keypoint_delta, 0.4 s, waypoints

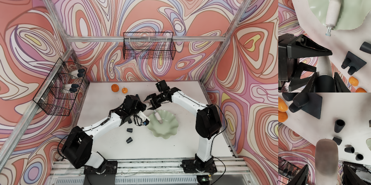R 51 741 491, -70 71 8, 40 48 -78, 59. L 27 720 457, 55 59 59, -64 75 -16, 31. Camera 896, 0 78 63, 100 1 0

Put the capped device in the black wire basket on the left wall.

R519479490500497507509508507 L494495495519478504479524495
